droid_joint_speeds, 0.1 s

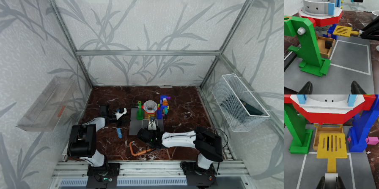R joints 68 101 56 -15 55 52, 262 -13 97, 86 -5 -51, -3 -100 4, 15. L joints 2 92 41 -4 66 52, 315 159 115, 26 -91 -34, -96 -27 0, 51. Camera -111 61 894, 64 -1 -77, -1 -100 0

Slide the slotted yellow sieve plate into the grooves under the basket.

[0.00, -0.02, -0.02, 0.05, -0.01, 0.00, 1.00, 0.00, 0.00, 0.00, 0.00, 0.00, 0.00, 0.46]
